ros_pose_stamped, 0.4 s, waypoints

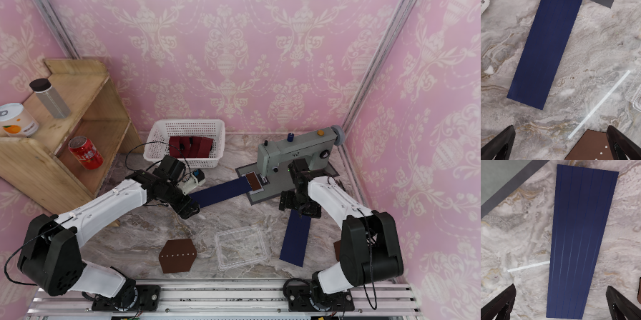R 265 -262 92, 11 -4 -99, -25 -97 1, 94. L 281 131 131, 26 -31 -91, -75 -66 1, 94. Camera -128 -55 867, 63 0 -77, 0 -100 0
right_pose: {position: {x: 0.2654, y: -0.2624, z: 0.0917}, orientation: {x: 0.990, y: -0.125, z: 0.059, w: 0.013}}
right_gripper: {position: 0.0943}
left_pose: {position: {x: 0.2812, y: 0.1310, z: 0.1315}, orientation: {x: 0.892, y: -0.402, z: 0.187, w: 0.088}}
left_gripper: {position: 0.0944}

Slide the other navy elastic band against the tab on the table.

right_pose: {position: {x: 0.3018, y: -0.2911, z: 0.0866}, orientation: {x: 0.986, y: -0.154, z: 0.063, w: 0.006}}
right_gripper: {position: 0.0948}
left_gripper: {position: 0.0948}
